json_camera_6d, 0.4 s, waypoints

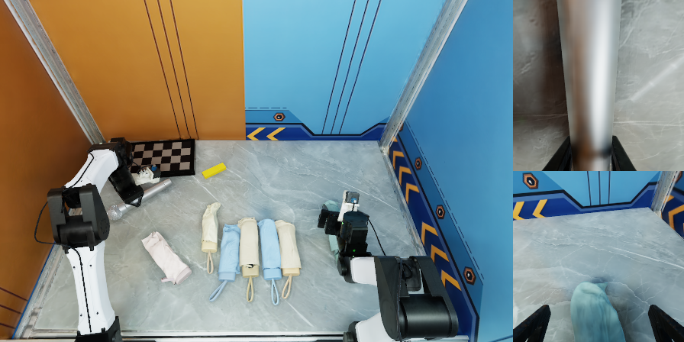R 263 123 936, 9 -48 87, 99 12 -3, 95. L -417 101 1018, -1 63 78, 67 58 -46, 35. Camera 889, 1 -62 -78
{"right": {"position": [0.263, 0.123, 0.936], "rotation": [0.090, -0.871, -0.483, 0.992, 0.121, -0.034], "gripper": 0.095}, "left": {"position": [-0.417, 0.101, 1.018], "rotation": [0.742, -0.516, 0.428, 0.670, 0.581, -0.462], "gripper": 0.035}}

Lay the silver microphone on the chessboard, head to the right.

{"right": {"position": [0.263, 0.123, 0.935], "rotation": [0.090, -0.870, -0.484, 0.992, 0.121, -0.034], "gripper": 0.095}, "left": {"position": [-0.414, 0.037, 0.974], "rotation": [0.618, -0.693, 0.371, 0.785, 0.566, -0.251], "gripper": 0.000}}
